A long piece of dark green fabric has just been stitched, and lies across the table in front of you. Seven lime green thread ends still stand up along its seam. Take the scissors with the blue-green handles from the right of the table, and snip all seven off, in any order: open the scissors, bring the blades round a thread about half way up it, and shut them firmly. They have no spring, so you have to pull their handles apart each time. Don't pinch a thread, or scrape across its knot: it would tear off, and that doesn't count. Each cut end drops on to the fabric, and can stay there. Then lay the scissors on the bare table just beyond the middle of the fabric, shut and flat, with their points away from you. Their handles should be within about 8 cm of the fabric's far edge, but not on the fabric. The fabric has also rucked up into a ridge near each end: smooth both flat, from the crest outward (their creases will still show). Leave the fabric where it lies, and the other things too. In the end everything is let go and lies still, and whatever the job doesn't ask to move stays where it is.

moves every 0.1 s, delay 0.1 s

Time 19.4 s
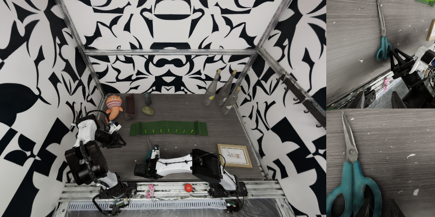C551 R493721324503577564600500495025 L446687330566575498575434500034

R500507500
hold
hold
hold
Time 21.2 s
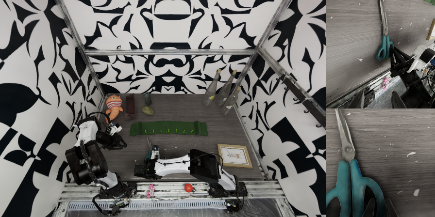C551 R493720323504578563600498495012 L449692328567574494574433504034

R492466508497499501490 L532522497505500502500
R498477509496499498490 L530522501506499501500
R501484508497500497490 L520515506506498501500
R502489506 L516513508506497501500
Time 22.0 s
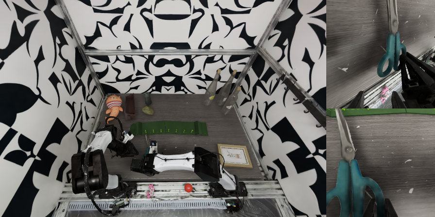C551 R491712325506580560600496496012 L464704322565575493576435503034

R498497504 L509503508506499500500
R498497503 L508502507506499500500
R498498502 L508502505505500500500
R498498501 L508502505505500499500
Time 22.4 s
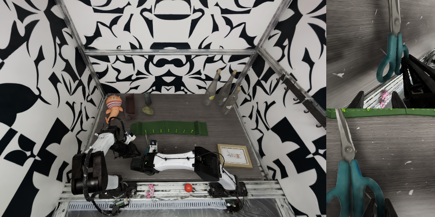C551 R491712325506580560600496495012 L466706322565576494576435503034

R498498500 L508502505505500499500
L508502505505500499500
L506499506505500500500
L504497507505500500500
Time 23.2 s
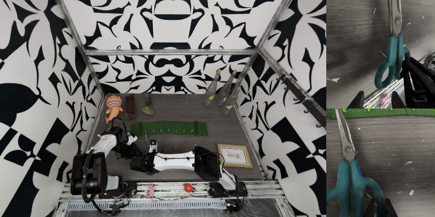C551 R491712326505580560600497496012 L468708323565576495576435503034

L502497504504500500500
L501498502
hold
hold
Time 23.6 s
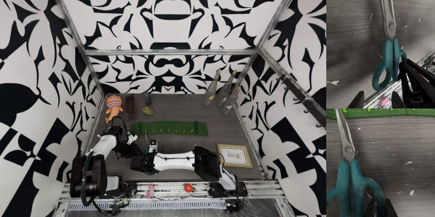C551 R490712326505580560600497496012 L469707324565576497576435500034

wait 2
L503508498500500499495
L505514496501500498495
L506514496
L507512500
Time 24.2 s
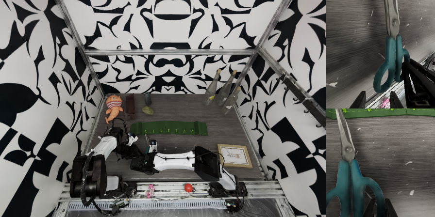C551 R490712326505580560600497496011 L470710321566575496575434501029

L508509505
L507508505
L506507504
L506507504
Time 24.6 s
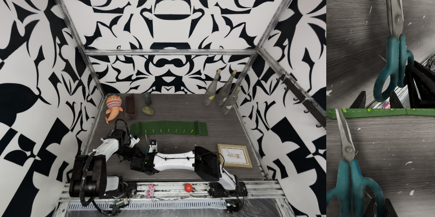C551 R490712326505580560600497496011 L472713322566575498575434499029

L506508503
L506508502
L505508502
L503506502499499500495
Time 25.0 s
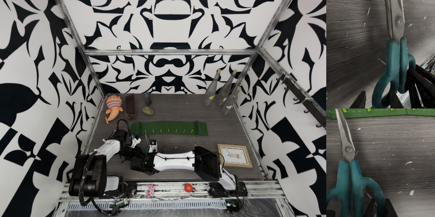C551 R490712326505580560600497496011 L474714322566575498575434499028

L502505502499499500495
L501503502499499500495
L501503501
L500502501
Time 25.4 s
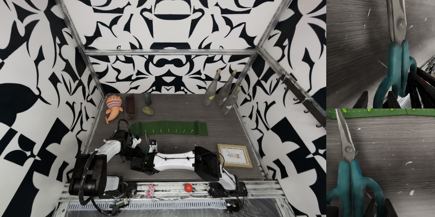C551 R490712326505580560600497496011 L474715322566575499575434500023

L500502500
L500502500
hold
L499501500500500500495
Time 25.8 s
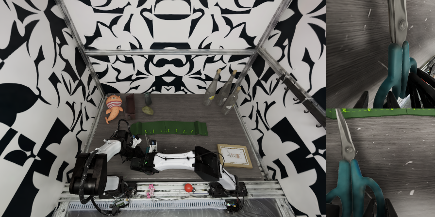C551 R490712325505580559600497496011 L475715322567574498574433501022

L499501500500500501495
L499501500500500501492
L498502500501500501492
L498501500501500501495
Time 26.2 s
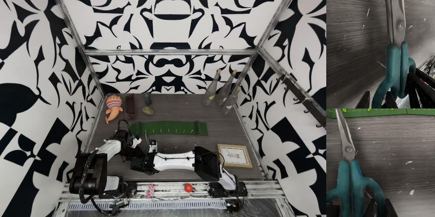C551 R490712325505580559600497496011 L475715322567574498574433501019

L498501500500500501495
L498501500500500501506
L498501500
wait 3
R504500503500494501490 L494502502501506501500
R508500506500488501490 L489502503501513501500
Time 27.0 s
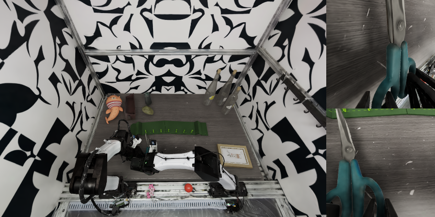C551 R491712325505580559600497496011 L475715322567574498574433500019

R510499511500483501490 L485501508501518500500
R508497516500482501490 L483499513501519500500
R502497521499485501490 L483499518501515500500
R498498524499489501490 L484500521500511500500
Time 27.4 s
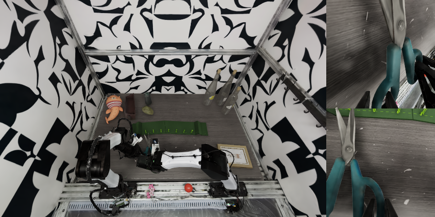C551 R494712330495581559599496514011 L471716327568572485571431486019

R494500525498493501490 L486500524499507500500
R495501523498496501490 L488501523499505501500
R494501520 L491501520499503501500
R494501514 L492501514
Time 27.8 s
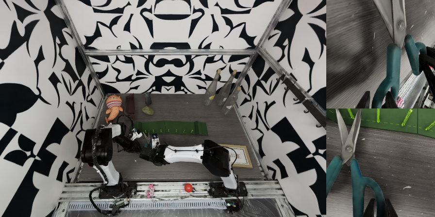C551 R494712336493582557598496518011 L469716333568571480569430482019

R492502513498501502490 L492501513
R492504512 L492503513
R492505513 L492503514
R492505513 L492504514499500502500
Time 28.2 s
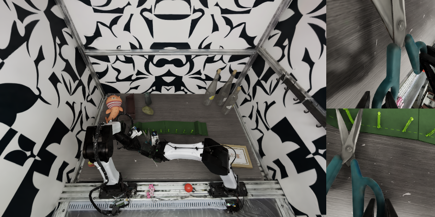C551 R493712339493582557598496519011 L468716336568570479568429483019

R492505512 L492504513
R491505509499505502490 L495504510499496503500
R489505505499508501490 L497503507499492503500
R490504504499508502490 L498503505500493503500
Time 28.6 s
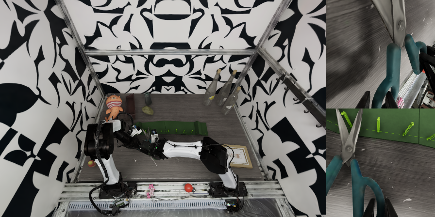C551 R491712342495583556599495515011 L468716338569570480569429486019

R493504503500506502490 L498502504500495503500
R496503502501504502490 L497501503501497503500
R496502502501503502490 L497501503501498503500
R496502502501503502490 L497501503501498503500
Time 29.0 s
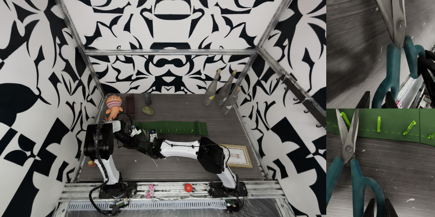C551 R491713342496583555599495514011 L468716338569570481569429487019

R496503503501503502490 L497501503501498503500
R496503502501503502490 L497501503501499503500
R497502502501502501490 L497501503
R499501502 L498501502
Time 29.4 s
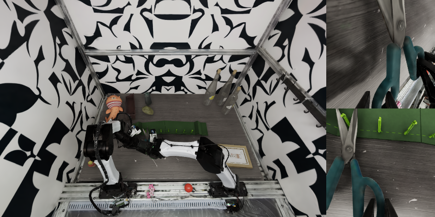C551 R490713342496583555599497512011 L467716338568571482570430489019

L499501502
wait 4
R500503501 L498503502
R499506502501501500490 L498506502
R498505501500502500490 L499506501500499501500
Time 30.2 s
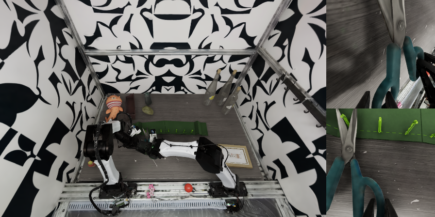C551 R489713342496583556599497511012 L467717339568572483571430488019

R498505499500503500490 L501505500500498501500
R497503496499507499490 L505504497499493500500
R496502494499510498490 L509503494499490500500
R496500494499514497490 L513501493499485500500
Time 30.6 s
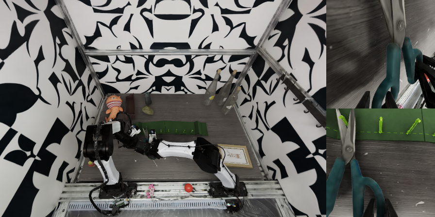C551 R487715342499582557600498505011 L467718339567573487573432492019

R497499495500515497490 L517500494499482500500
R502499496500510497490 L518500495499484500500
R506499497500506497490 L516500496499487499500
R509499492499502497490 L510500492498498498500
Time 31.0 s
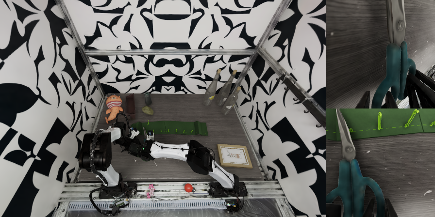C551 R485715341507582557600496493011 L470718338565576500576435502019

R507498486 L505499486496505496500
R513497477499496500490 L504498475495510496500
R521497469499492500490 L505497464495514495500
R530494466498488499490 L511496460494518494500
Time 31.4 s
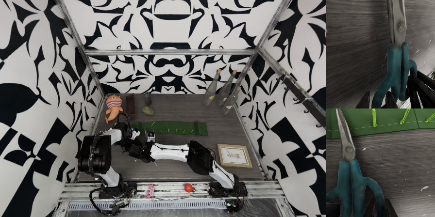C551 R488716337505581558600498493011 L470718335564577497577436495019

R534492467498487499490 L514495461494518494500
R535492478498488499490 L517494472494517495500
R535494486497490500490 L519495482493516495500
R530495497497493500490 L518496494493513496500
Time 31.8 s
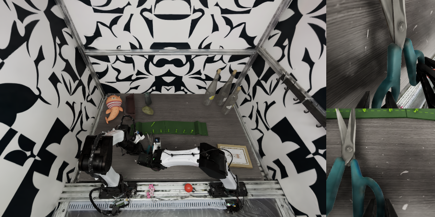C551 R498714329499581559600498504011 L475718328564576484573435479019

R526497503497495500490 L517498501493511496500
R514498514497496500490 L510499510493506497500
R506499519497496499490 L503500514493502497500
R501499520497496499490 L499500514493500497500
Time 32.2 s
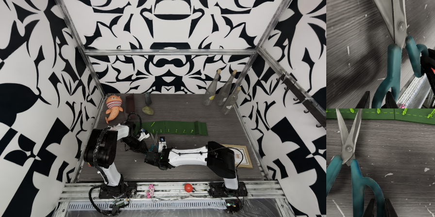C551 R503714334499581558600498505011 L478718333562575478570434472019

R499499517497496499490 L498500511492499497500
R497500514497496500490 L497501507492499497500
R496502512497497500490 L497502506493499498500
R496503509497497500490 L497502503493498498500
